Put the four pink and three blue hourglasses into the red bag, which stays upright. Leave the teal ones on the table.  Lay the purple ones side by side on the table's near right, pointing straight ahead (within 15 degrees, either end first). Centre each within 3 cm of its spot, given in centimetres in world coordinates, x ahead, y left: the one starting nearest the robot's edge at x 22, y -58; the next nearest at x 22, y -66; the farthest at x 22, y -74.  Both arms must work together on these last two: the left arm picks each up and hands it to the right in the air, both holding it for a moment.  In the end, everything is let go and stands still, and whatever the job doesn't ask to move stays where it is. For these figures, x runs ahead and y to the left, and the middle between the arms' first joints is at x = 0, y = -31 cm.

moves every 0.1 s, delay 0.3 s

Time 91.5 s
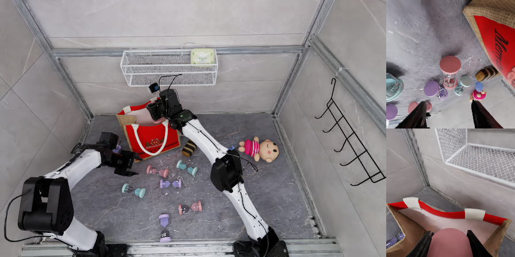C550 R448658420435535567574507567042 L436700362554581522522461590055

R502492503
R503491503
R502493503502501501514 L507510505
R502498503501501500514 L513519509
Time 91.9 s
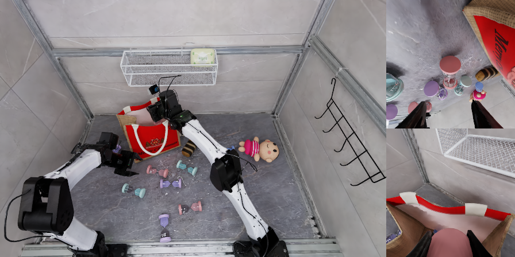C550 R448660420436538567574508567042 L436700362554581522522461590055

R501485501504501503513 L517528511499499500500
R500470500507501506500 L516537510497498500500
R500469499507501506500 L510534506496497500500
R500459496509500508500 L507531503497497501500
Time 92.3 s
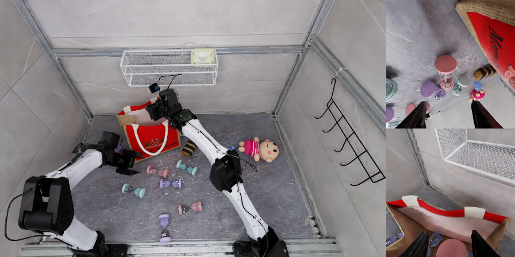C550 R448658420436536568574507567054 L438701364555580524522459588055

R499448493510500509500 L506529503497498501500
R499444491510500510500 L506528501497499501500
R500448477503502506500 L505530499496499501500
R500454464495503503500 L505530498496499501500
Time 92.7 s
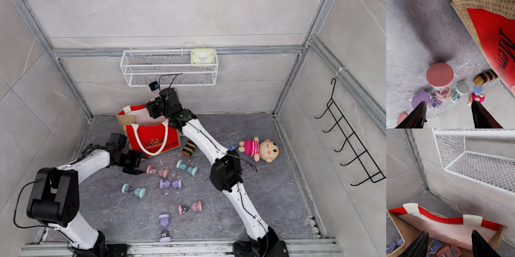C550 R447654421435530570574506567054 L442707367555580525521458588055

R501467453489504499500 L506530498496499501500
R499480444484504497500 L506529497496499501500
R502496443482504495500 L503525496496499501500
R506512446480506493500 L501520494496500502500
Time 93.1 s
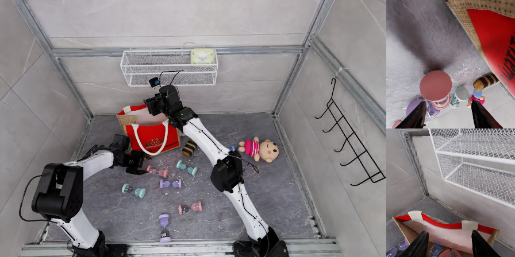C550 R448646419436528572576507564054 L444711369555580526520458588055

R510522451480507491500 L499518494496500502500
R511523452481507491500 L499517493495500502500
R512521451482506492500 L499517492495500501493
R513517449483506493500 L499517492495500501493
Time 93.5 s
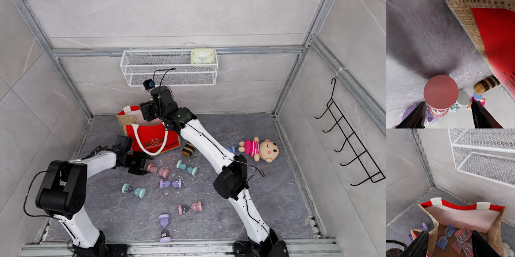C550 R447643405439538569578512562054 L445713370555579526520457588055

R514513449485506494508 L499515493496500501460
R514512449486506494508 L500510494497500501460
R515513449487506494500 L500506496498500501460
R515515450487506494500 L499506495498500501460
